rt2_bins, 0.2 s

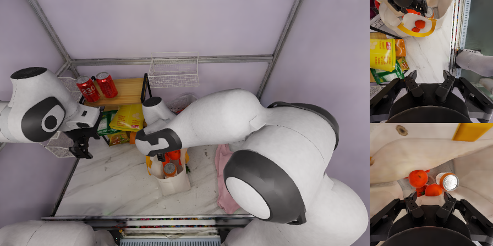R 379 30 148, -8 -3 -100, -99 10 7, 77. L 304 277 339, 0 0 -100, -100 1 0, 76. Camera -33 -81 881, 63 1 -77, -1 -100 -2

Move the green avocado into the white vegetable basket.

0 129 128 168 128 128 128 23 128 128 128 128 128 128 25
